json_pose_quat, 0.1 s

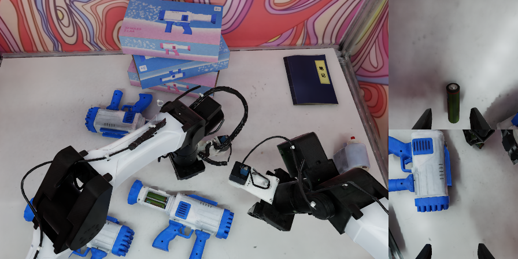R 208 -163 138, 19 41 -89, 90 -43 0, 45. L 332 -13 31, 1 0 -100, -93 -36 -1, 40. Camera 20 -17 795, 49 -3 -87, -3 -100 2
{"right": {"position": [0.208, -0.163, 0.138], "rotation": [0.126, -0.823, -0.519, -0.195], "gripper": 0.045}, "left": {"position": [0.332, -0.013, 0.031], "rotation": [0.004, -0.825, 0.565, -0.003], "gripper": 0.040}}

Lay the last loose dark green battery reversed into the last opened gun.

{"right": {"rotation": [0.127, -0.822, -0.520, -0.196]}, "left": {"position": [0.330, -0.013, 0.013], "rotation": [0.006, -0.825, 0.565, 0.011]}}
